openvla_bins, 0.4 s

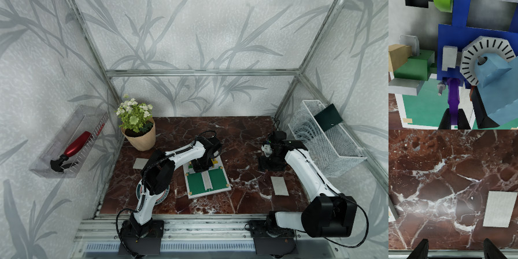R 363 198 809, 1 54 84, 100 0 -1, 60. L 40 228 891, -1 64 77, 95 -23 21, 7. Camera 902, -1 -64 -77

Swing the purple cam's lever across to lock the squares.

128 128 128 128 128 128 163 124 129 127 129 155 160 0
